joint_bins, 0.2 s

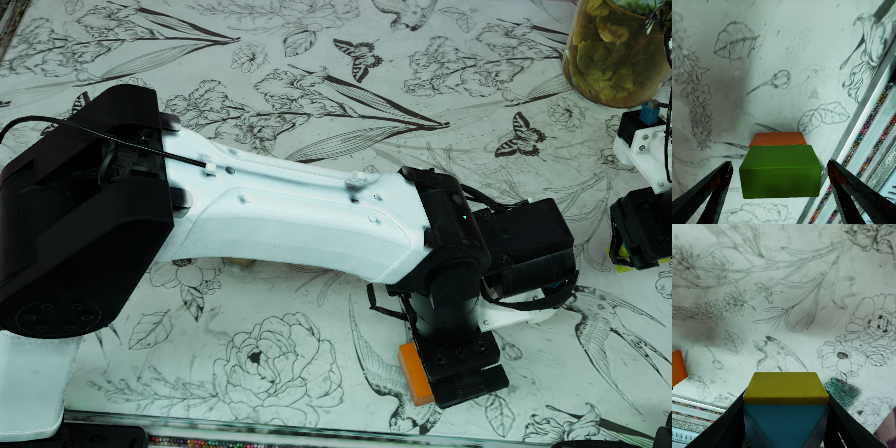R joints 4 69 50 -61 -2 -14, 221 -284 114, 19 5 -98, 30 -95 0, 59. L joints -73 115 83 -48 0 -2, 123 -92 52, 6 -18 -98, -95 -32 0, 93. Camera -158 12 701, 55 3 -83, 6 -100 1

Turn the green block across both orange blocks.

128 128 128 128 128 128 50 128 128 128 128 128 128 162
